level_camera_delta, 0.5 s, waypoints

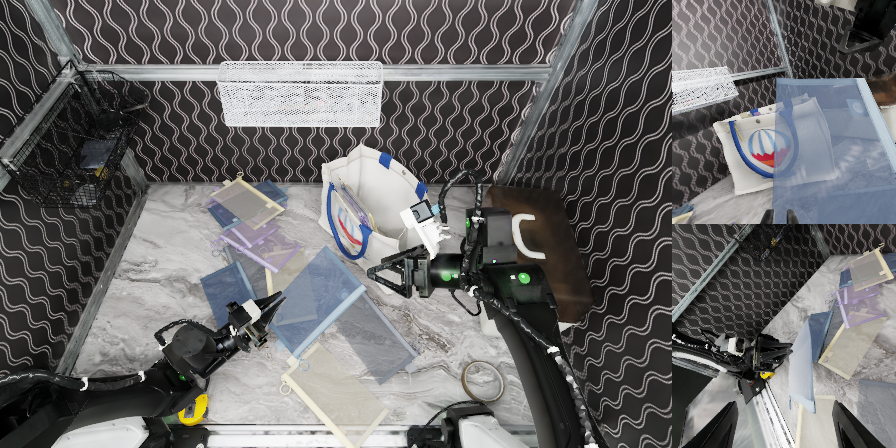R 82 555 352, -90 35 27, 43 61 67, 69. L -115 693 363, 72 -5 69, 67 28 -69, 10. Camera 885, 0 78 63, 100 0 0

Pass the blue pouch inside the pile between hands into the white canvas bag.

R500500500501499500501 L499473497507500492490
